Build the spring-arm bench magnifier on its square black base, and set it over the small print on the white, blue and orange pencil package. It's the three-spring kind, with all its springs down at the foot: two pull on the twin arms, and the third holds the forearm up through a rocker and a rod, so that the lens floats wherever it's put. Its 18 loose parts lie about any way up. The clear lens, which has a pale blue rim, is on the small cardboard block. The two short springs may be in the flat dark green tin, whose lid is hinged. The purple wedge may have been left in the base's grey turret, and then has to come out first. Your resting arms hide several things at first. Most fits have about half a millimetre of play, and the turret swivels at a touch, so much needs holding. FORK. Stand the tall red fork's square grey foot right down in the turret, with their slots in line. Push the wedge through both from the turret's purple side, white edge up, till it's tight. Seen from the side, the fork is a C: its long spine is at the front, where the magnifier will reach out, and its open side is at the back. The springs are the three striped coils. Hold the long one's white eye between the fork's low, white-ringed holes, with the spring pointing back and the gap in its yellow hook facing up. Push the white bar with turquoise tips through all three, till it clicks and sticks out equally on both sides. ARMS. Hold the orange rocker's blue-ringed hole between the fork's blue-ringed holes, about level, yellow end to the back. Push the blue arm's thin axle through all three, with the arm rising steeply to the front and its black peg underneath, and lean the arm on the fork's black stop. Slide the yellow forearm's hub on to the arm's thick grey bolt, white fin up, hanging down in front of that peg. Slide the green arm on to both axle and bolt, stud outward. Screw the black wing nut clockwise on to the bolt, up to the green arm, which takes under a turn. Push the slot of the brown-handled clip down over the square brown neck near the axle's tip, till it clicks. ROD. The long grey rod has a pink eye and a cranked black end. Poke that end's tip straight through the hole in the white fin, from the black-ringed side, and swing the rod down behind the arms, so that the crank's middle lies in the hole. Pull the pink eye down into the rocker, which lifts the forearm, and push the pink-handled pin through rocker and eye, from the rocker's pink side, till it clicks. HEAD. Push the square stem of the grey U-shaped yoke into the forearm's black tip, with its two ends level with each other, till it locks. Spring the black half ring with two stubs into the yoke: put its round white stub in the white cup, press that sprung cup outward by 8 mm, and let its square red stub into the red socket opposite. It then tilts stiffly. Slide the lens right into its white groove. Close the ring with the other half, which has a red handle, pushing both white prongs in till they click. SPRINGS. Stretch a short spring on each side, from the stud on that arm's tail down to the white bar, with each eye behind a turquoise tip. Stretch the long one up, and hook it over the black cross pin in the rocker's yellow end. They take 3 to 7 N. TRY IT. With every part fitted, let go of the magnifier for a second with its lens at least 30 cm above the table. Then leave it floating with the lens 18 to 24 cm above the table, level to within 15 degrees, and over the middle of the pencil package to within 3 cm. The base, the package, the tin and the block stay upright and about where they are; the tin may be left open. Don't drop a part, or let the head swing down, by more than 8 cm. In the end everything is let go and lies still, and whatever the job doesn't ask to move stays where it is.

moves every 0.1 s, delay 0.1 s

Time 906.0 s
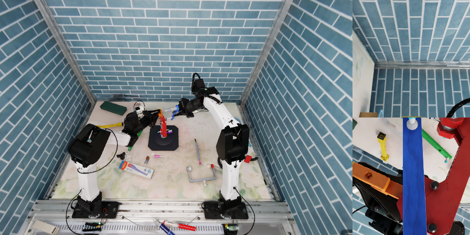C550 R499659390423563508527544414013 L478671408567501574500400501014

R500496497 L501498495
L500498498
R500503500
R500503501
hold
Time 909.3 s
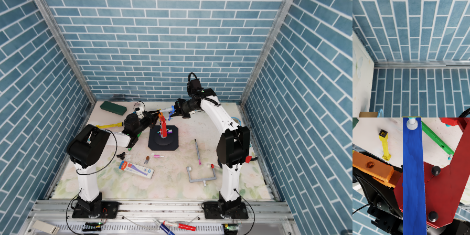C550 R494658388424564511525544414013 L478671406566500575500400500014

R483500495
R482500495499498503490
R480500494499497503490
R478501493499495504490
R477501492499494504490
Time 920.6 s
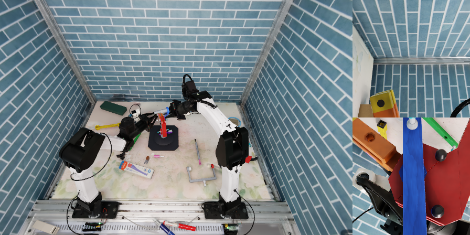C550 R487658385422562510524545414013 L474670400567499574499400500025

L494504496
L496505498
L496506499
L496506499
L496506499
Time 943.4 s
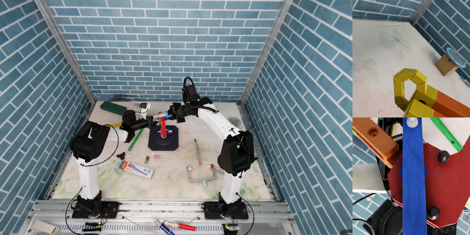C550 R487658383422560517524555420013 L480682404587512548545439435013

L503506493503500502490
L501506494
L501507496
L500508497
L501508497
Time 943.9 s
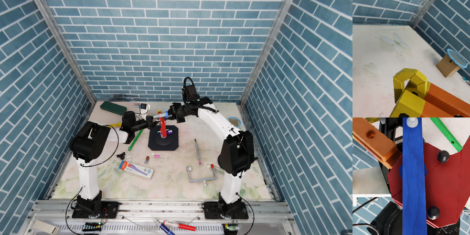C550 R487658383422560517524555420013 L480681403586510550546443432013

L500507498497501501490
L500506498497501501490
L501506498497501501490
L501506498497501501490
L501505498497501501490
L500505499
L500505499
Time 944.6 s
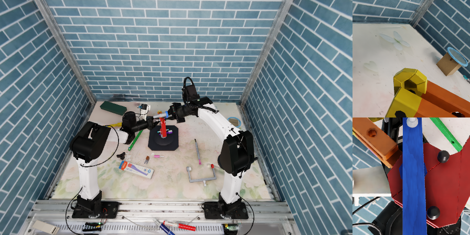C550 R487658383422560517524555420013 L480682402586511549546443432013

L501503499
L500502499
hold
hold
hold
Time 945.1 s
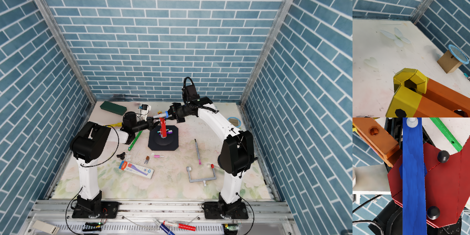C550 R487658383422560517524555420013 L480683402586512549547442433013

hold
L500500498501501499490
L501501497
L501504496
L501506495501502499490
L501506495
L501506495
L501506495
L502506495
L501506496
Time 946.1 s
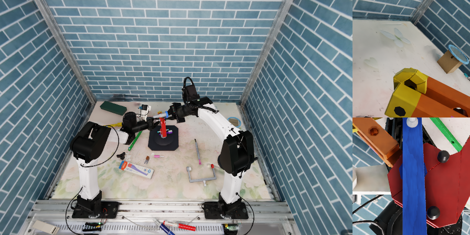C550 R487658383422560517524555420013 L480683402586512550547443433013

L501506496
L501506497
L502506497
L501505498
L501503499
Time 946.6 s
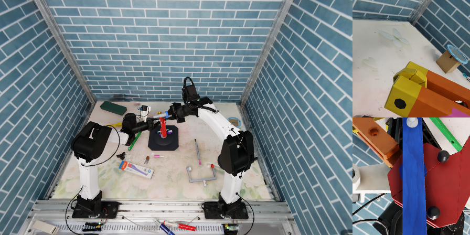C550 R487658383422560517524555420013 L480684401587511549546443432013

hold
hold
hold
L500501500499500501514
L500501500499500501512
L500501500499500501509
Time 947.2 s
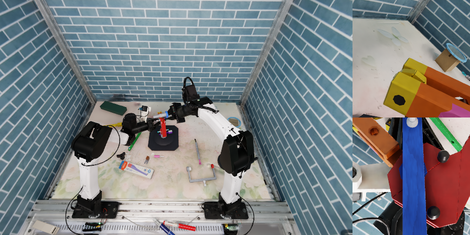C550 R487658383422560517524555420013 L480684401587510549545444431024

L501503499
L501504499497500501500
L501504499497500501500
L491503495497500501500
L482502490497500501500
L474500485
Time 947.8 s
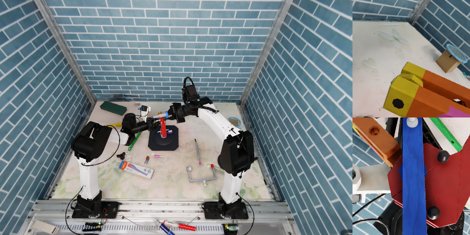C550 R487658383422560517524555420013 L479684401587510549546444431024

L472498481
L478505489492499500514
L484513497485497500514
L487519504480496500509
L486521507478494499500
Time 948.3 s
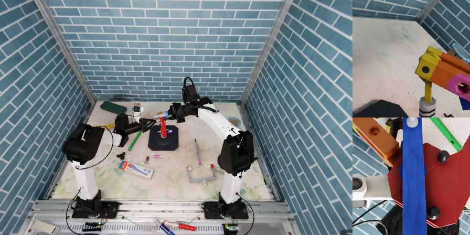C550 R487658383422560517524555420013 L470684399585514551549441436037

L484517512478492499500
L481517514477491499500
L478519515475489499500
L475521515473487498500
L473523513471486498500
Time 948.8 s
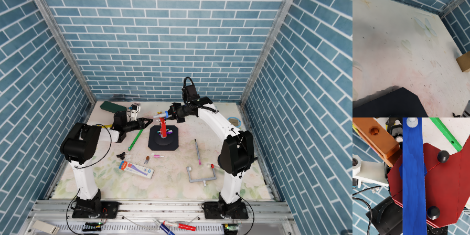C550 R487658383422560517524555420013 L463689405580526554553428456038

L472524512471486498500
L471525510471485498500
L470526508470484498500
L469527508470483498500
L469527508470483499500
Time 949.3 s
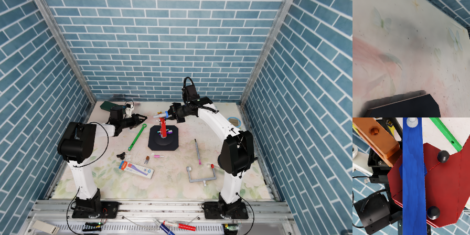C550 R487658383422560517524555420013 L452693411571540558557419486038

L468526511470482499500
L468528512470481499500
L467530512470480500500
L466531510469479500500
L466529507470479500500
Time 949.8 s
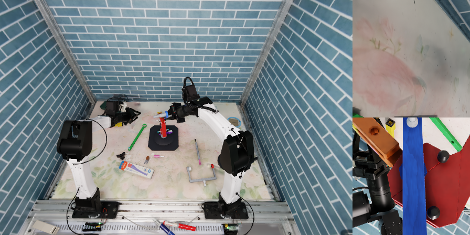C550 R487658383422560517524555420013 L441693420558554561556419518038

L465527504470478500500
L464527500470478500500
L463527497470478500500
L462526493470478500500
L462526489470478500500
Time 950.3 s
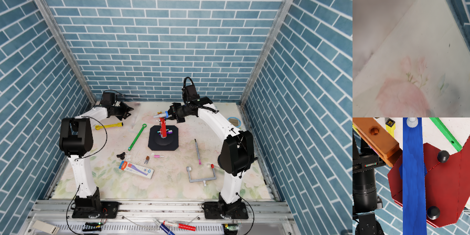C550 R487658383422560517524555420013 L428693427543568559548427549038

L463525485471477501500
L463524482471477501500
L464523478470477501500
L463521476470477501500
L462520471470477502500
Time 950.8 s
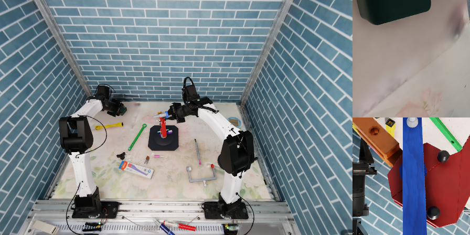C550 R487658383422560517524555420013 L414692428528580552533441573038

L463520466470477502500
L464519461470476502500
L465517458470476502500
L465515455470476503500
L466514453470477503500
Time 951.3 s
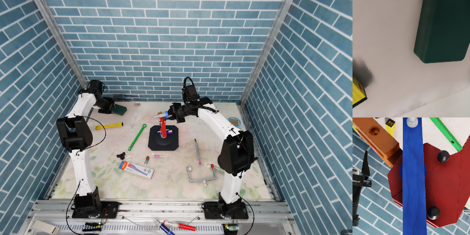C550 R487658383422560517524555420013 L400688423514591540514458590038

L477517458474482502500
L481518457475484502500
L485518458476485502500
L485515461478486502500
L485514464480487502500
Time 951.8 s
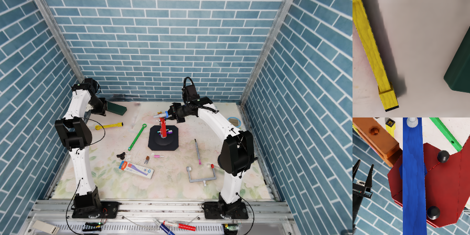C550 R487658383422560517524555420013 L391686415504596527497474596038

L480510468482487502500
L476505473485486502500
L482508476486488502500
L490514476486491501500
L498519476485494499500
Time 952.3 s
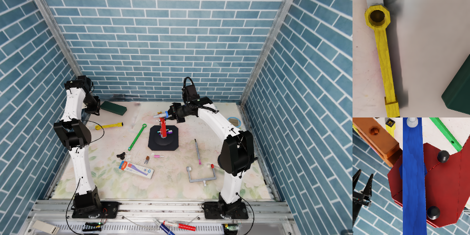C550 R487658383422560517524555420013 L383681412498597523486477596038

L501521480487496499500
L502520483488497499500
L502520483488497499500
L502517485490498499500
L502513488492498499500
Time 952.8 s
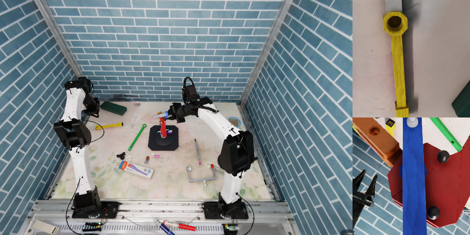C550 R487658383422560517524555420013 L382683409498599517483483597038

L501507492495499500500
L501502496
hold
hold
hold
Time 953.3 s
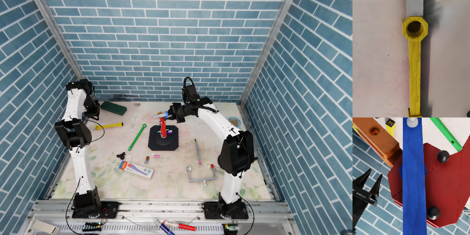C550 R487658383422560517524555420013 L382686406497599511481489598038

hold
L498512510503500501500
L497524519505500502500
L495531529509500503500
L495516530511500503500
L497518522508500502500
L501522511504500501500
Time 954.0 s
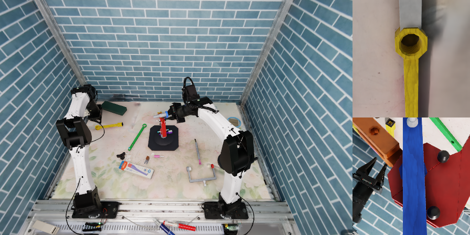C550 R487658383422560517524555420013 L381697410497599511481489598038

L502521504
L502514505
L501503512505500502500
L501502512506500502500
L501504511505500502500
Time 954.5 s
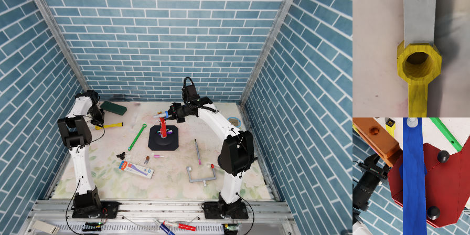C550 R487658383422560517524555420013 L381707409497600508480491598038

L501508509504501501500
L501508509504501501500
L500509510504501501500
L500510509504501501500
L500509509504501501500
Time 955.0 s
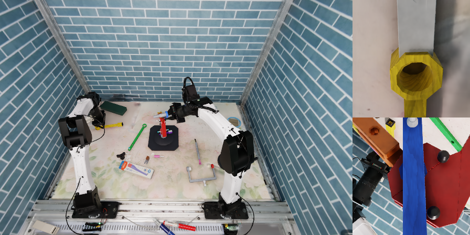C550 R487658383422560517524555420013 L381711410496600509480490598038

L501509507
L501508506502501500500
L501507505
L501507504501501500500
L501507503
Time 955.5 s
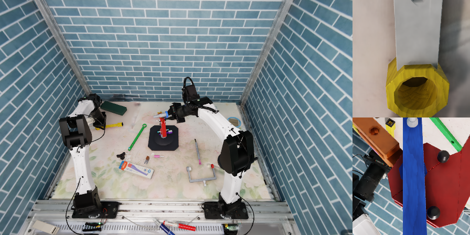C550 R487658383422560517524555420013 L381714410496599509480490598038

L501505504
L501504504
L501502505
L501501505
L501501504
L501501504
L501501504
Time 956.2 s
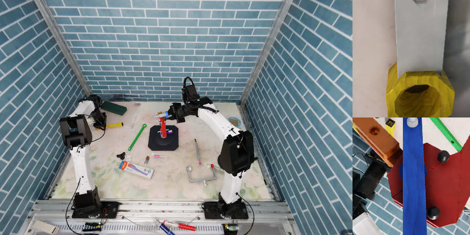C550 R487658383422560517524555420013 L381716410496600509480490598038

L501501503
L501501501
hold
hold
hold
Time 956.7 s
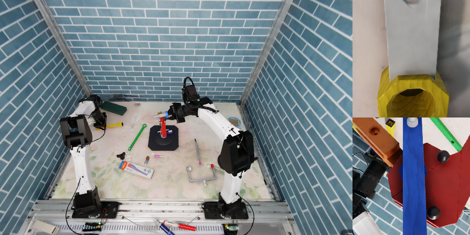C550 R487658383422560517524555420013 L381716410496599510480489597038

hold
L501499500500500500468
L501499500500500500468
L501499500500500500484
L500499500500500500493
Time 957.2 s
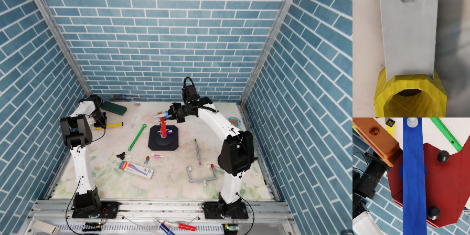C550 R487658383422560517524555420013 L381716411496599510481489598014

L500499500500500500493
L499499500500500500493
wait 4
L500493499
L500487499
L500478496
L501470495
L502462492
